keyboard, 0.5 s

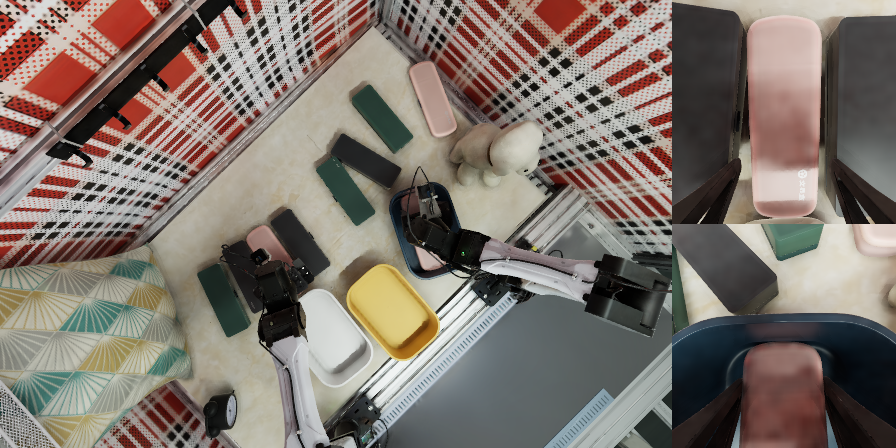R 220 854 67, -18 82 55, 95 0 30, 74. L -142 845 -108, -19 94 28, 82 -1 57, 87. Camera 882, 0 100 3, 100 0 0

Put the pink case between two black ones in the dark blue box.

R> x16 L> f15 s1
